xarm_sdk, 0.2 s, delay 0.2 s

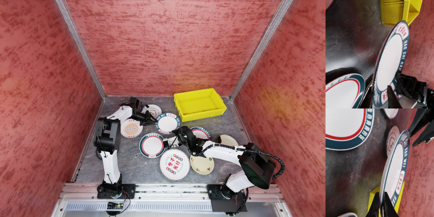R 315 -21 119, 72 42 -56, 48 28 83, 5. L 388 104 124, -1 -85 -53, 4 -53 85, 21. Camera -121 59 889, 64 -1 -77, 0 -100 1
right.set_servo_cartesian([315.4, -20.8, 118.8, 123.8, -0.1, 120.2])
right.set_gripper_position(45)
left.set_servo_cartesian([388.3, 104.2, 123.9, 121.7, 2.3, 1.0])
left.set_gripper_position(195)

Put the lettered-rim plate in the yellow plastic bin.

right.set_servo_cartesian([316.3, -20.6, 123.1, 123.1, -0.4, 119.8])
right.set_gripper_position(0)
left.set_servo_cartesian([381.9, 124.9, 133.5, 121.9, 3.6, 0.6])
left.set_gripper_position(202)
